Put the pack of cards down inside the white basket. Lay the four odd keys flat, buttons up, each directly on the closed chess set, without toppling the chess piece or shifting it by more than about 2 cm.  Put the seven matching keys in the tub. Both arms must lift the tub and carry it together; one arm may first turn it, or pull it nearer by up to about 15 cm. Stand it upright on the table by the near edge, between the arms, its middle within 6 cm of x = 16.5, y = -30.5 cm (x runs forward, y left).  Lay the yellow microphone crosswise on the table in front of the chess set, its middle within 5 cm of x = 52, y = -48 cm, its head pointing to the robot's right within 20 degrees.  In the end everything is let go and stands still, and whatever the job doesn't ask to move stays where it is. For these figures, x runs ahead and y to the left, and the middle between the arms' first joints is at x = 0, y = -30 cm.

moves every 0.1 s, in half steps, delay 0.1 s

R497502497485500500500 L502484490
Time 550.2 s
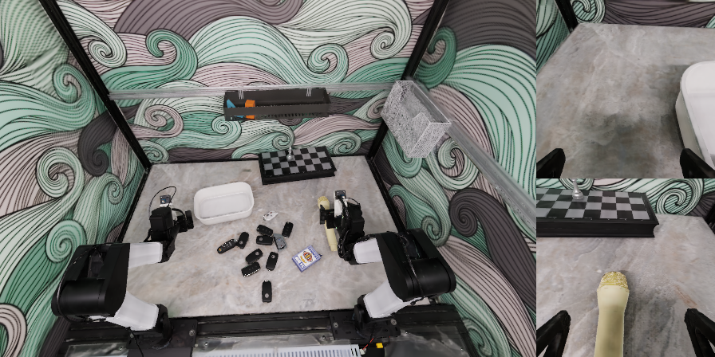C549 R560690382495536593599492508094 L406696375479553583598504522094

R494504493470500501500 L505466483
R492502493459502501500 L514442469498500499500
R490502492454502503500 L525428463497502501500
R493520484461502502500 L521452469494502500500
R497534475452502501500 L535478477484502502500
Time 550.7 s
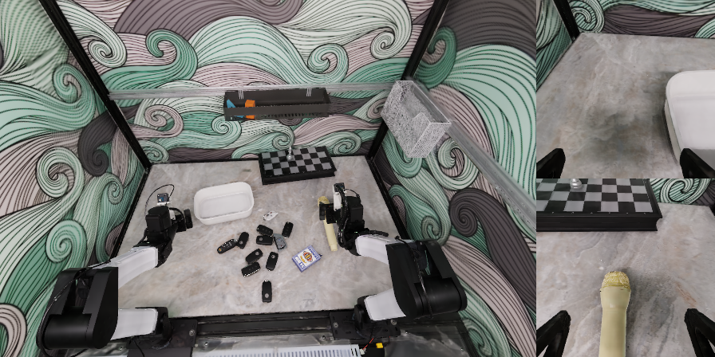C549 R559688383496551586599494509094 L409685371482551584598504519094

R496534471448502501500 L550494481478504502500
R493516480447502503500 L570498480474508505500
R492510482447504503500 L571494478474508505500
R491524473441504503470 L566498479473506504500
R492538465437502503470 L565504476471506504500
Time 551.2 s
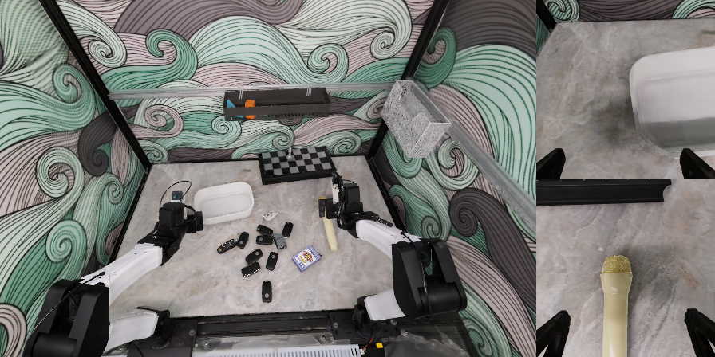C549 R559689383498572570600496508080 L424686368488562577599507509094

R492540460435502502484 L563514475468508505500
R491534458437502503500 L564524474466510506500
R492526460437504501500 L565526472466514506464
R493524458437504501500 L566524474466514504464
R492522456437506501500 L568522475467516502481
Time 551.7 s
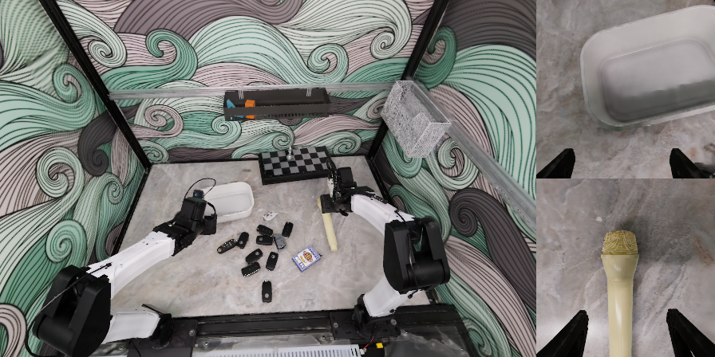C549 R558692382498591542600498507064 L439689364495576565599510496059

R491520451435506500500 L572524475467518502500
R493516452450504502500 L573526473468520500500
R494512455465502501500 L576526472468520498500
R496508455478502502500 L576526472469520497500
R496504471485502500500 L575524473472520495500
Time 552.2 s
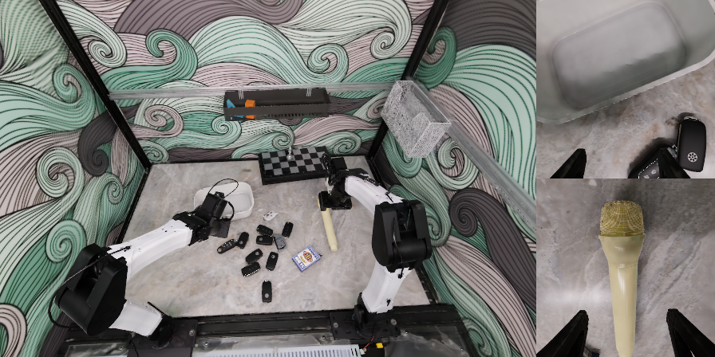C549 R557694378499598520600500505064 L454694361503587550598508481059

R495502479489500502500 L553518480480514496500
R496502483491500501500 L544516481482512497500
R495500490495500502500 L541512484486508499500
R495500496 L544510487486508497500
L539510487488508497500
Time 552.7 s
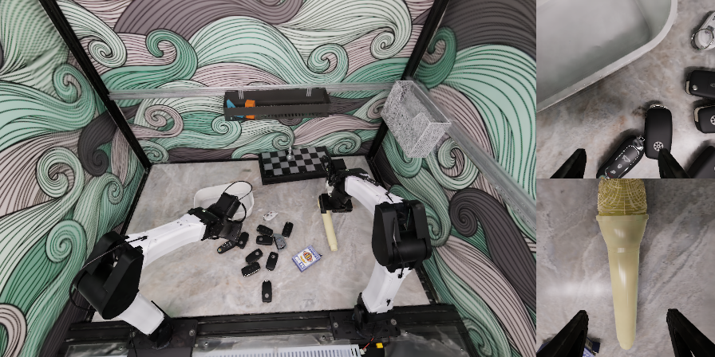C549 R557695375499599516600501505064 L464697358508591540596504472059

L523506490492504499500
L520504493492504499500
L520502493494504500500
L522504494494504500500
L523506492494504500500
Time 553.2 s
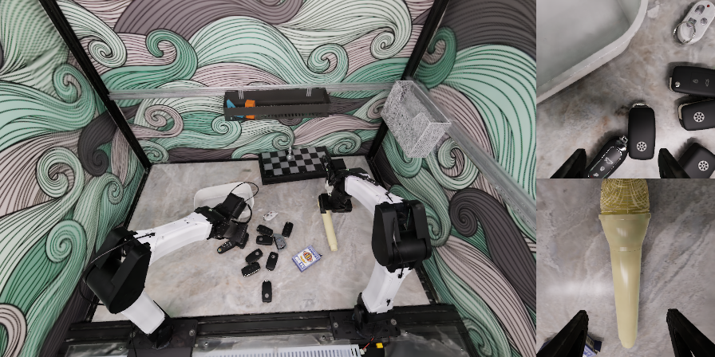C549 R557694375498599516600501505064 L467699357510592537595502469059

L522506494494504500500
L521504495494502500500
L517502496
L510500495
L506498496
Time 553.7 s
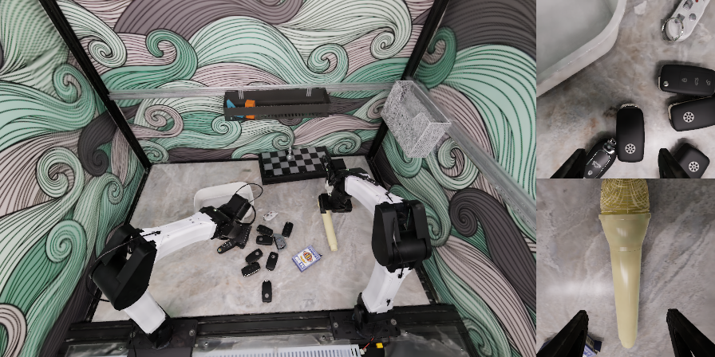C549 R557694375498599516600501505064 L470700356511593535594501467059

L503498497
L505498498
L505498498
L505498498
L501502496
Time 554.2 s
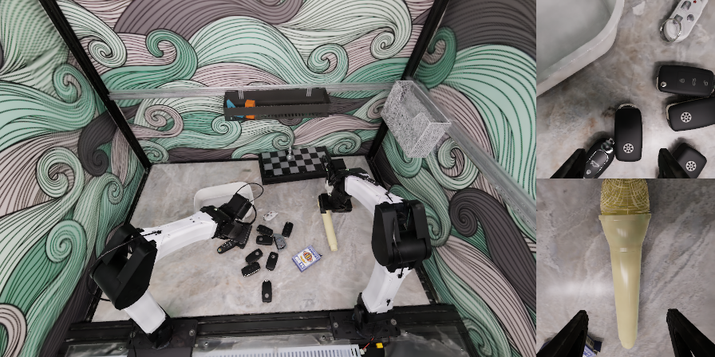C549 R557695376498599516600501505064 L471699356511593535594501467059

hold
hold
hold
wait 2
R499522502 L504516506
R499544504 L508536512
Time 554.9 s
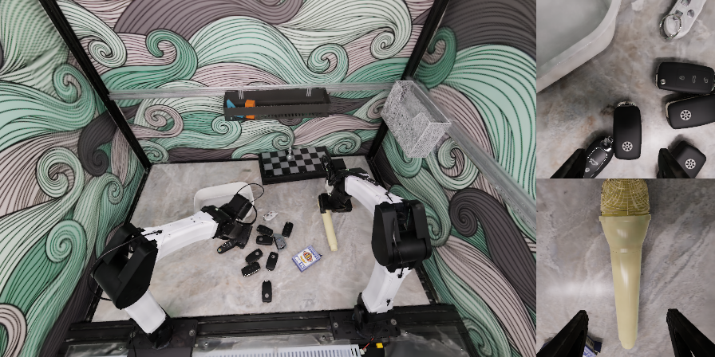C549 R557695376498599517600501505064 L471700356511594533594501467059

R499568504 L511550515501498498500
R498582499 L511556517
R497570501 L508546514503496497500
R498552506 L503540508
R497532507 L500530504
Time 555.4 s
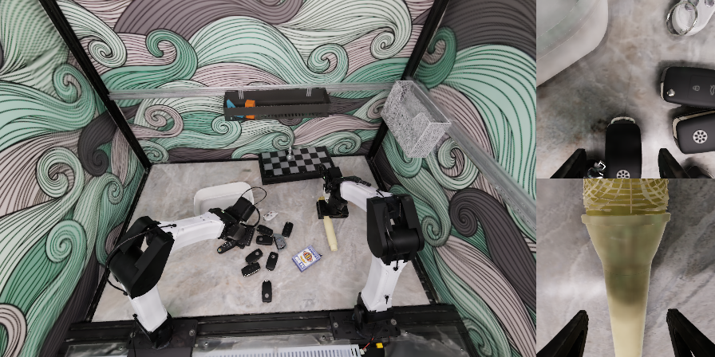C549 R556708376498599514600501505064 L472709358510594533595501468059

R499524504 L499524504
R500520500 L497520501
R500520494 L496520500
R501516492 L494518498
R502514490 L493516497
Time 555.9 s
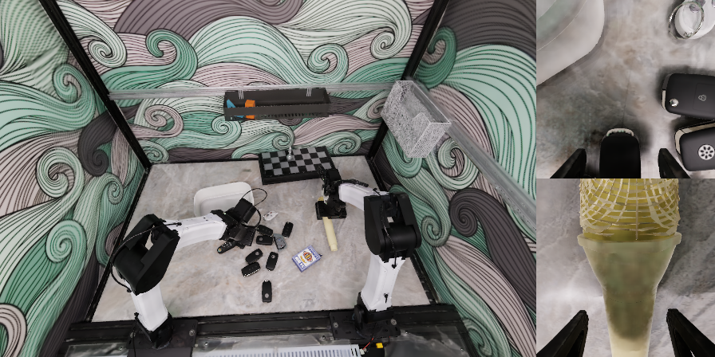C549 R556710378498598517600501505064 L473711359511593534595500469059

R502510490 L493512495
R503510488 L491512494
R501510487 L491512494
R501510487 L491512494
R502508490496500499460 L493510495501500503463
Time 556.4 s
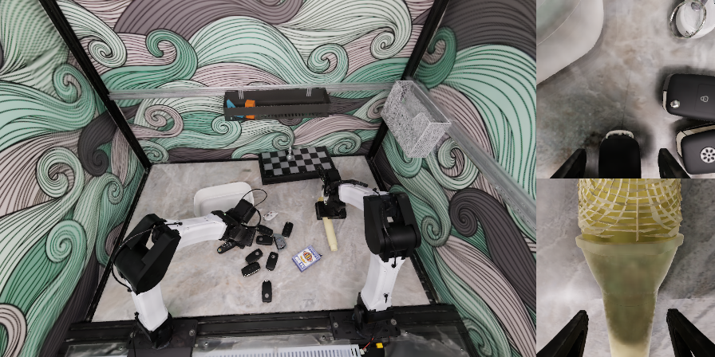C549 R556711378498599517600501505064 L473712358511594534595500469059

R501506492496500499460 L496504500502500501463
R501504496498500499474 L497502503502500501481
R501502496498500499488 L497500501502500501490
R501502496498500499488 L497500501502500501490
R501502496498500499488 L497500501502500501490
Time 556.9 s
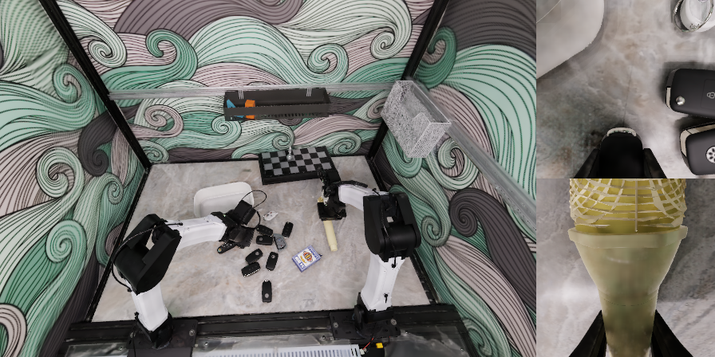C549 R556711377498599517600501505032 L473712358511593534595500469033

R501502496
R501502496
R501484496 L496482499
R500466496 L496464499
R494446509500510500490 L492430503499496502490
R488428519499522502490 L488394508499490502490
R484426535506530502490 L482370523503484499490
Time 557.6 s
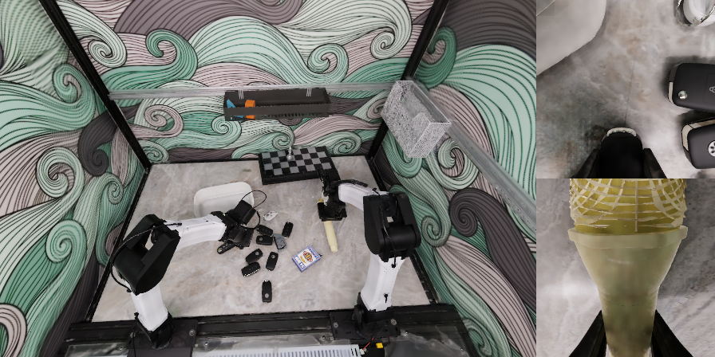C549 R555708376499599512600501502032 L472709358509594532595501469033

R484438541507536503490 L473370530503480497490
R489458532506538502490 L456388524499476502490
R489470532504544501490 L440412526496474505490
R487470538504550501490 L433424529494474504490
R484466547508554501490 L426438540497472503490
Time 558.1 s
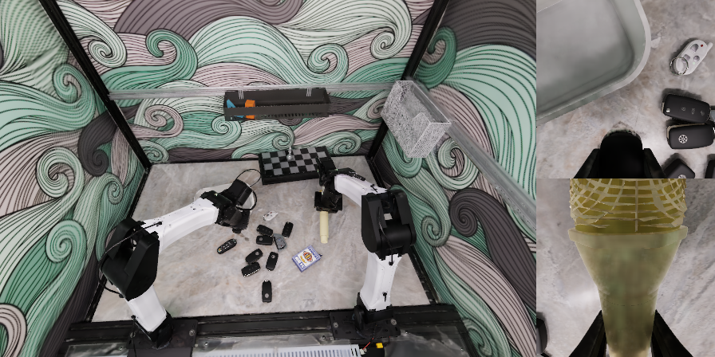C549 R552702381500599514598503482032 L469692365507593535598500480033

R485464550510558502490 L422452547497472501490
R486468546510558502490 L425472548499472504490
R489470545510560502490 L427492549497474503490
R489472545510560502490 L430504552497474503490
R489472545510560502490 L429508554499474502490
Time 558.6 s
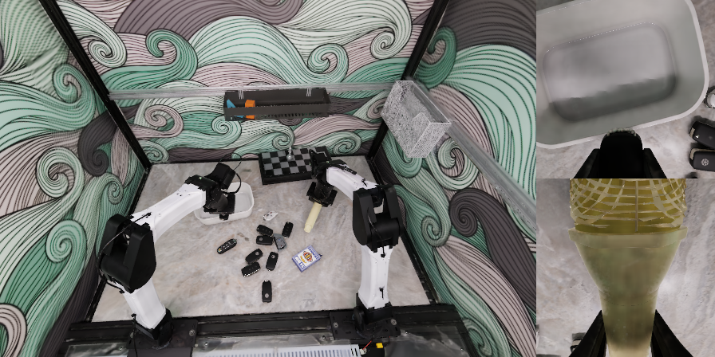C549 R547700390503599515586505449032 L453687376500594534600500500033

R489474545511560500490 L431506557502476501490
R490474543513560501490 L434506560504476501490
R490476541513560501490 L436502565506478500490
R490478541513560501490 L436502570509480499490
R491478546513560501490 L443494564509482499490
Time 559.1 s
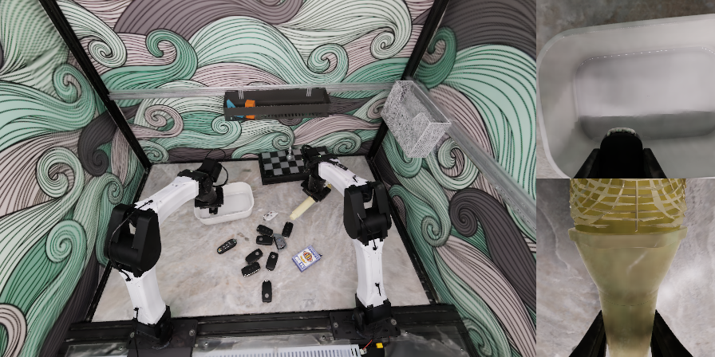C549 R543700397506598516563509423032 L440693386494595532599501515033

R491480546513558501490 L449490559508486501490
R491482544513558501490 L469484541506492500490
R490484541513558501490 L485482526506496500490
R490486541513556499490 L492482514
R494486538513552499490 L495482513
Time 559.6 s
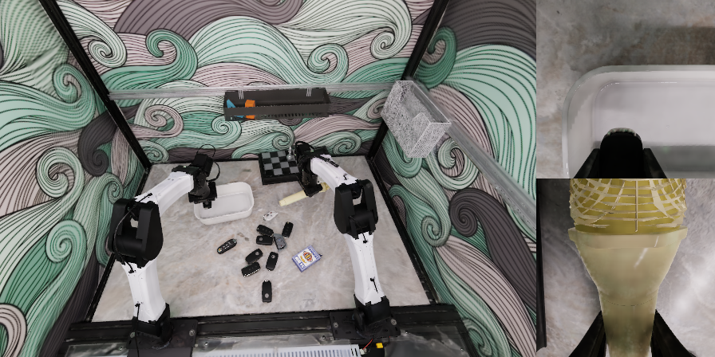C549 R539701405510598518534514407032 L434694391492594533598501522033

R496486533511544498490 L495482513
R505484521508530497490 L495482513
R505482519508524497490 L496484511
R506484517508520497490 L494492504
R505484521508520497490 L496498499
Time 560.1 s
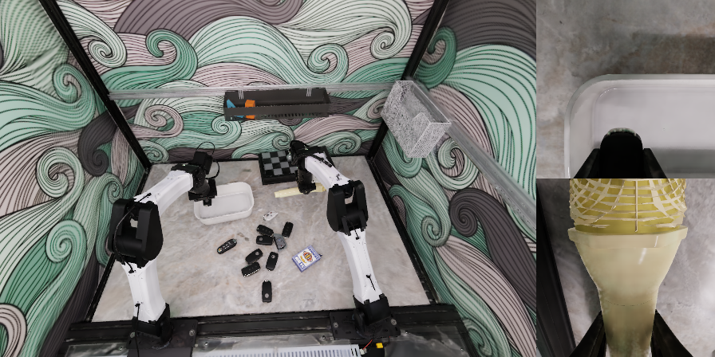C549 R537702408512598518515516403032 L434692394492593536598500522033

R502486522509520495490 L497500497
R502488522509518495490 L500502496
R502488518509516495490 L499500497
R506484511506512496490
R509480510506508496490
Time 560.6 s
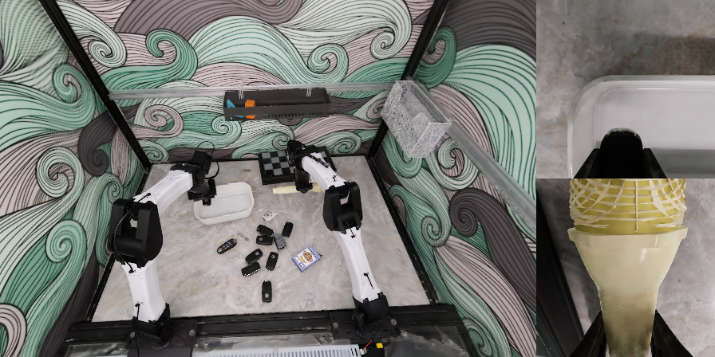C549 R535704411513597518506518402032 L433692393491593535598501522033

R511476511507504494490
R511478511507502494490
R511478511507502494490
R511480511506502496490
R510482508506502496490
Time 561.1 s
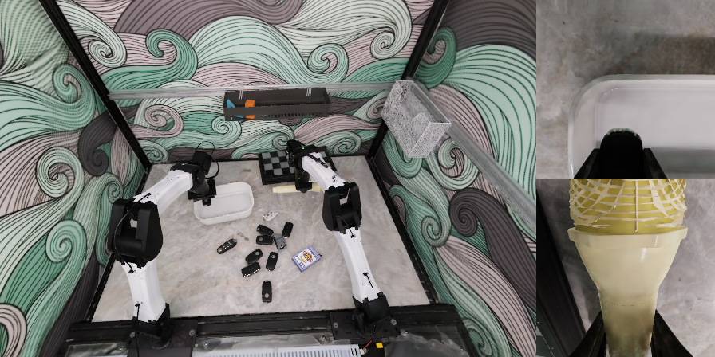C549 R535703411514597519505519402032 L433692393491593535598501522033

R507488505
R506492502
R504494501
R502494501
R501494503
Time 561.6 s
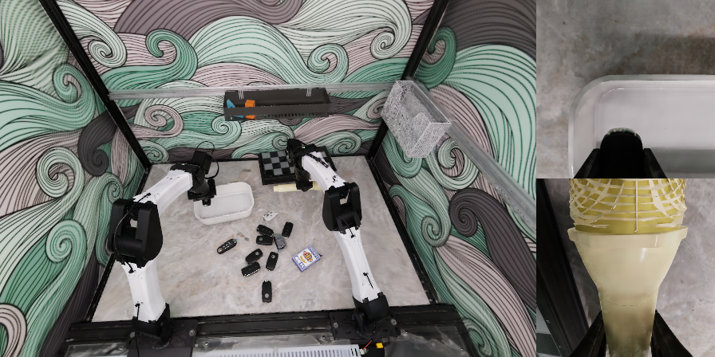C549 R536702412516597520505520402032 L433692393491593535598501522033

R499494502
R499494502
R499494502
R499494502
R497494501
R497494501
R499496502
R499496502
R497496501
R497496501
R500496500
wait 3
L498526499
L496550500
L496578500
L496596499
L500586500
L502566505
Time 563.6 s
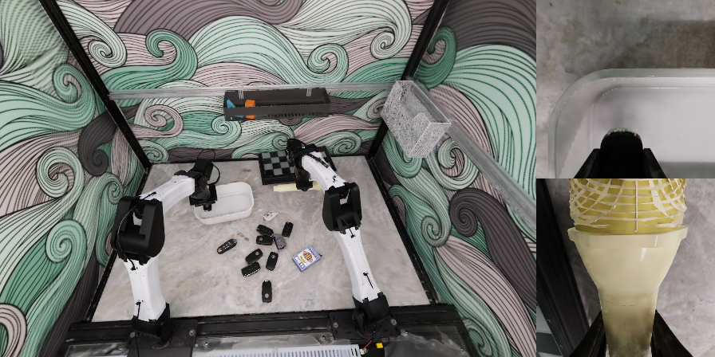C549 R536702412516597521505520402032 L432703392491594533597502522033

R497496501 L503538510505502498490
R497496501 L503524510507502498490
L503522503
L501524496
L502522494
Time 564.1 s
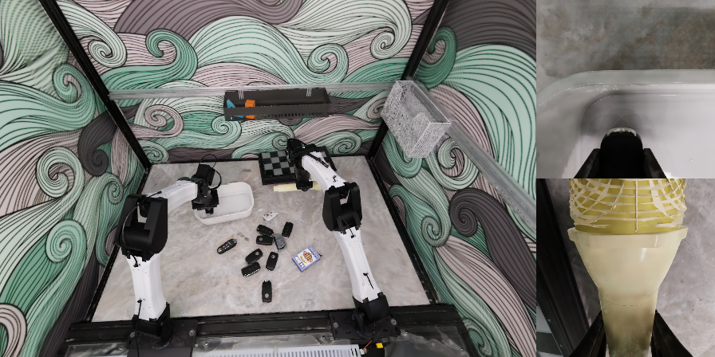C549 R536702412516596521505520402032 L433709394491593535598501522033

L500518494
L500514494
L501514492
L502514490498500499514
L500514489496500499510
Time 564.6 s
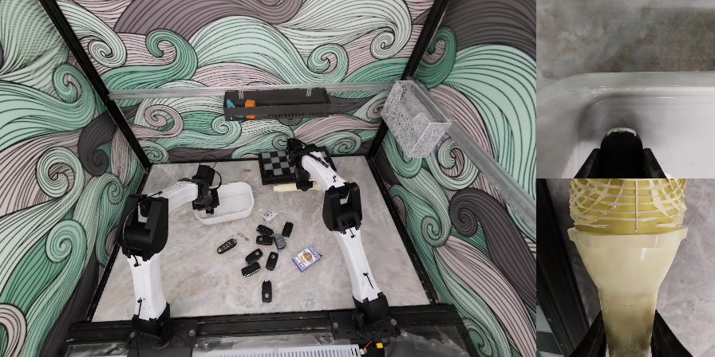C549 R536702412516596521505520402032 L433710394491593536598501522035

L501510492498500499506
L502506494
L501506496
hold
hold
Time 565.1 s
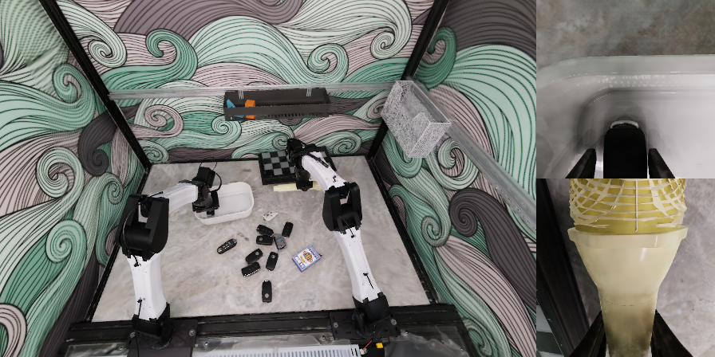C549 R536702412516597521505520402032 L433711393491593535598501522042

L502480501
L503458499
R503512499 L504430495
R505524498 L509400495
R506530496 L510388495
R504532500 L521382480505502498500
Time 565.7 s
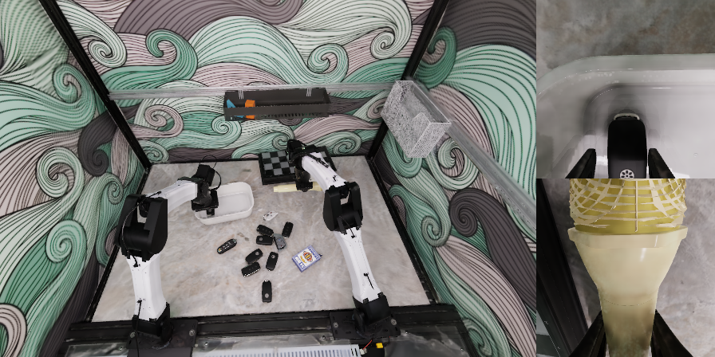C549 R536704411516597520505520402032 L432705392491594533598502522042

R501528503 L527388463
R500524504 L532406457500504500500
R501520503 L539416449
R502518501 L542424443502502501500
R503518499 L545432434503502499500
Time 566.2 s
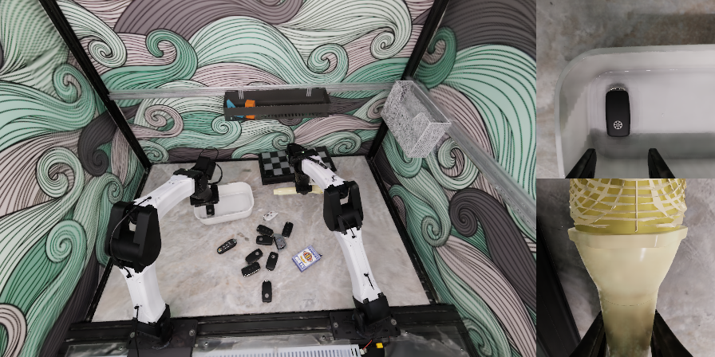C549 R536708412516596521505521402032 L438692386493594533598501519042

R503518497 L545442423
R503512499 L545460419501500503500
R503510499 L543470418501500503500
R503510497 L542478420
R504510495 L541482422504498501500
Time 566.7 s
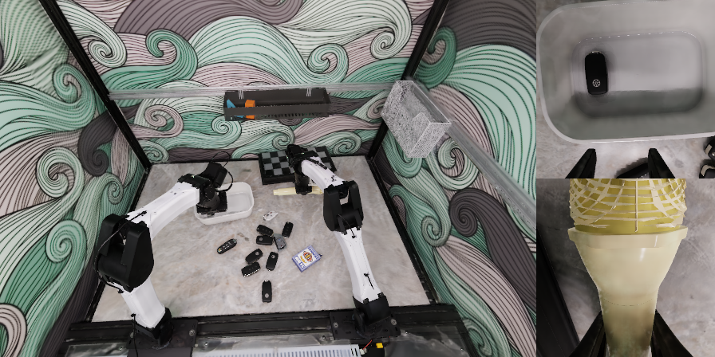C549 R536709412515596522504522402032 L449687372495594533599501514042

R504510495496498499523 L540484425504498501500
R504510495496498499523 L542486426504498501500
R504508495496498499516 L540490430506498502500
R504508495 L539494427506498502500
R501488492 L538496429506498500516
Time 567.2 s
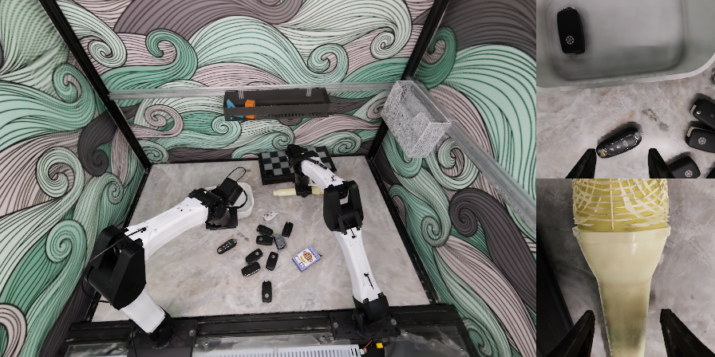C549 R536709412515596522504522402054 L460689357495594532599502510042

R500466489 L539496434506498500516
R496436488 L535494443509496499509
R491408490 L533494449509496499500
R491404490 L525492458509494499500
R476426467499492491500 L528494455510496497500
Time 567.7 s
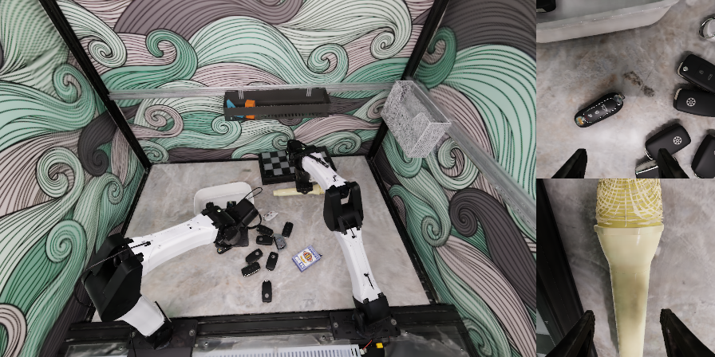C549 R536700412515596523505522403054 L468692345495595532600503507057

R461450446498486484500 L533496449510496497500
R442470434499478476500 L539500440507498498500
R433482435501474470500 L541500439507498498500
R438494444505470465500 L539502440507496498500
R446500451508470462500 L535508438506496500500
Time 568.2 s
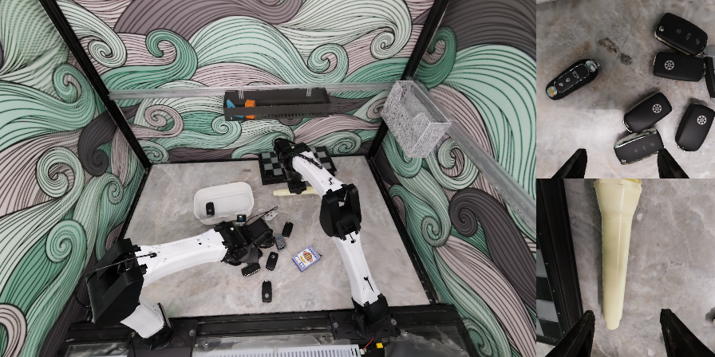C549 R526692402520595525518521404054 L477695333497594533600502504057

R451504455509470461500 L536512437506496500500
R449502461510468459500 L536516437506496502500
R448502462510468457500 L536518437506494502500
R449506461509468456500 L535516438506494502500
R453516456506470453500 L537508439506494502500
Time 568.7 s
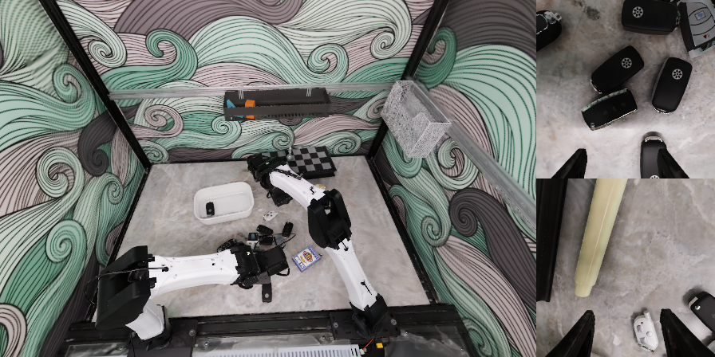C549 R512692392532588534542519411054 L486699319499594534600501500057

R460528454502474451500 L539500444506494500500
R480534469499482459500 L529490464506494500500
R486540475498486463500 L518488475508494501500
R490536477496488466500 L507486481507494503500
R488532480497490469500 L507488483507494505500
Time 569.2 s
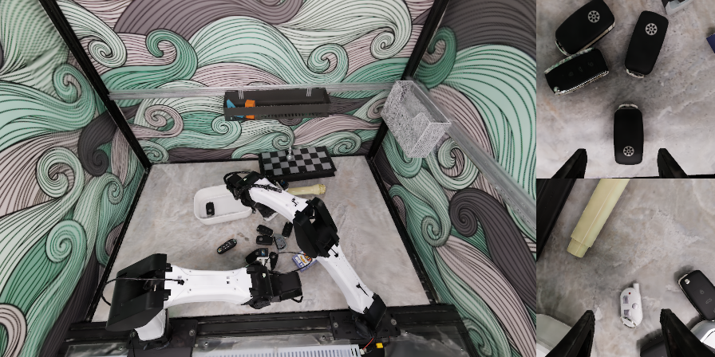C549 R502694383542580542558511420054 L494701308500594535600499501057

R486532480498490471500 L507488483505496504500
R492530482499492476500 L501488492504496506500
R496530483498494478500 L494486498506498507500
R500528489500496478500 L492486499506498507500
R498530489498498478500 L491486501506500507500
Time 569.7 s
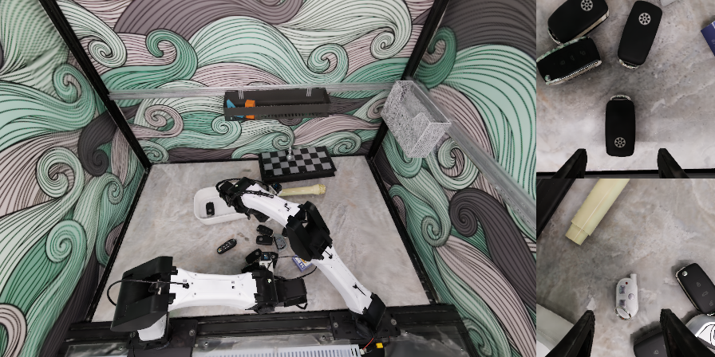C549 R498695381545577544563507423054 L496702306500594535600499502057

R496532488497498480500 L491486501507500505500
R493532484499496480500 L493486502505500504500
R497532481499496480500 L493488502505500504500
R501528487498498482500 L495490502
R506530491498500482500 L497494501
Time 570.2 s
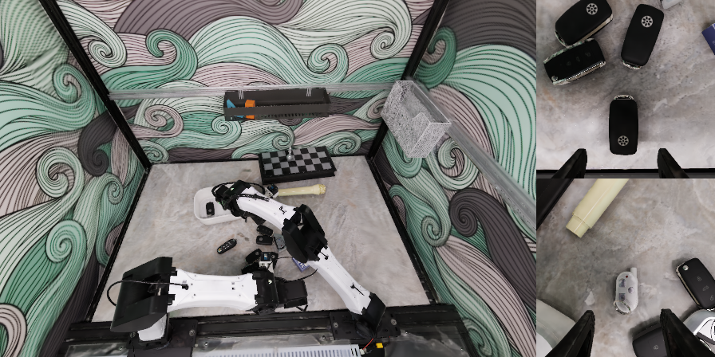C549 R496696378547576545565505424054 L495700306498593537600502502057

R509528495500500485500 L498496499
R510526495500500485500
R510524495500500485500
R510524495500500485500
R509524495499500487500
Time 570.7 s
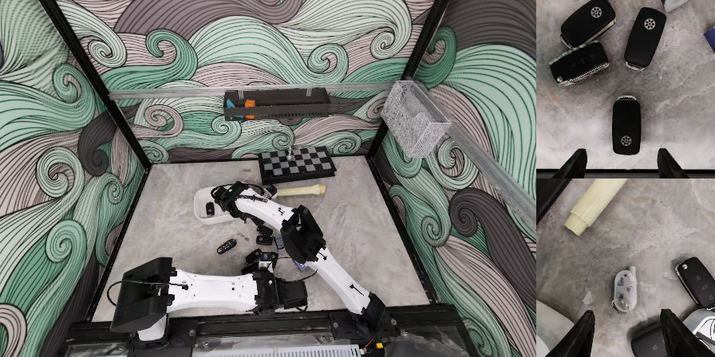C549 R496698378550574545565502424054 L494700306497593537600503502057

R503516497499500491500
hold
R499494502
R499494502
hold
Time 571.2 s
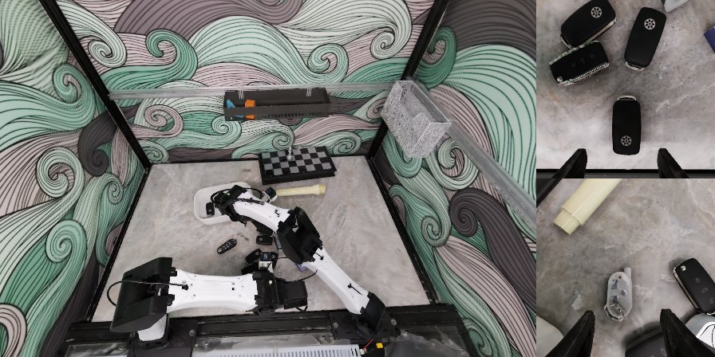C549 R497700378553572545565499424054 L494700306497593537600503502057

hold
hold
hold
hold
R501502503492486503532 L502522505
R504504506486472508532 L505546510
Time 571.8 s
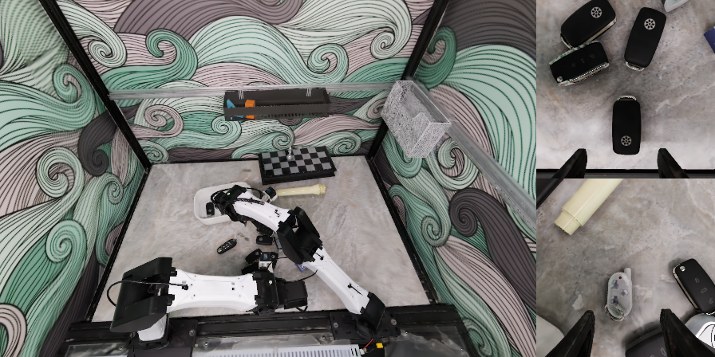C549 R497700378553572545566499425068 L495700306498593537600502502057

R503504508480460512517 L502562511498502499500
R486486518483452521500 L494574510
R476476529487450527500 L491570512498502506500
R474482528487446527500 L492558510498502506500
R473492524489444523500 L493546508
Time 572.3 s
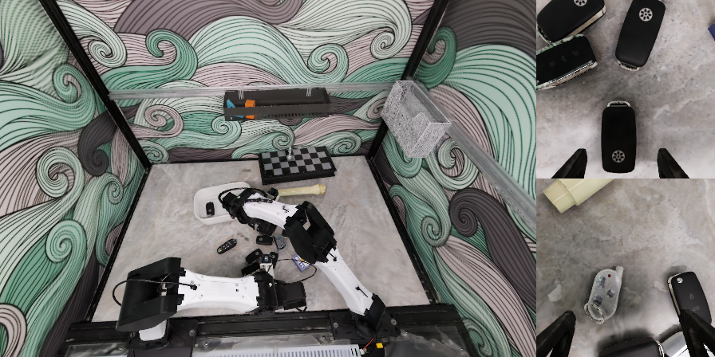C549 R500703376543578546581490442085 L496707307501593538600499501057

R474496522489442523500 L489540506498502506500
R472492523493440523500 L485538505497502507500
R469486524497438525500 L483536504496500509500
R468482526501438526500 L481532503496500509500
R466480527503438525500 L481532503496500509500
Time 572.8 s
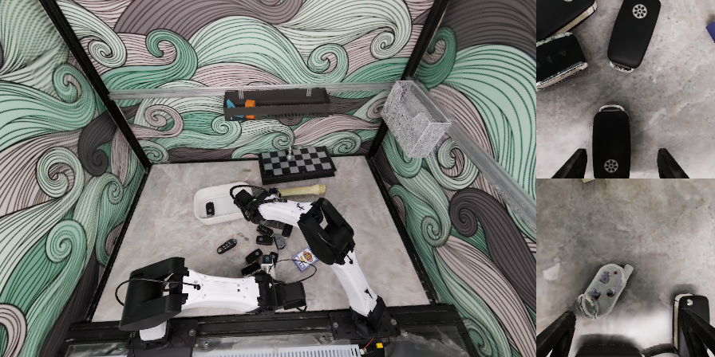C549 R502707377522586547596490474085 L497708308503592538600497501057

R464480527505436526500 L481530503496500509500
R464478527508436524500 L480530503498500510500
R465476525510436523500 L482526502496500509464
R464472527514436525500 L489516500498502506464
R464470527518436526500 L498506499499502502481
